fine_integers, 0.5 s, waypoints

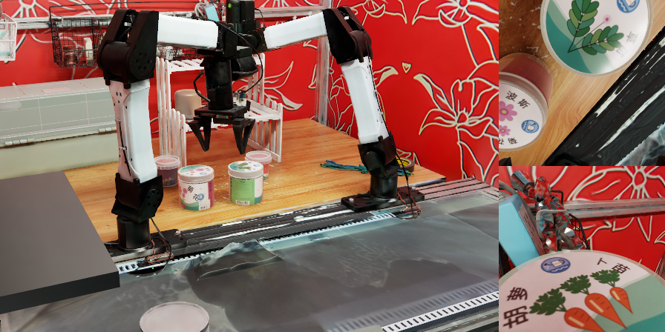R 522 -151 358, 91 -41 1, -41 -91 1, 81. L 109 65 154, -6 -4 -100, -79 -61 7, 90. Camera -1078 549 550, 86 -40 -33, -42 -91 0
52186,-15110,35836,19801,-4079,19872,8130,10881,6511,15405,27654,-13657,-528,9044

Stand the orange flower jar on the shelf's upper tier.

53334,-15094,34153,20120,-3846,19765,7002,12371,3901,11932,26572,-16766,-136,9136
